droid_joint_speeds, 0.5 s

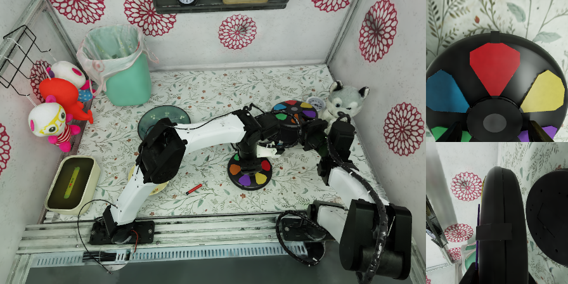R joints -11 56 15 20 -27 83, 317 -289 153, 92 28 -28, -28 -6 -96, 33. L joints -62 130 109 -62 4 21, 212 -115 51, 0 -14 -99, -99 -11 1, 63. Camera -198 -1 832, 55 1 -84, -1 -100 -2

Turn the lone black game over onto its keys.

[0.00, 0.00, 0.00, 0.00, 0.00, 0.00, 1.00, 0.00, 0.00, -0.01, 0.01, 0.00, 0.00, 0.30]
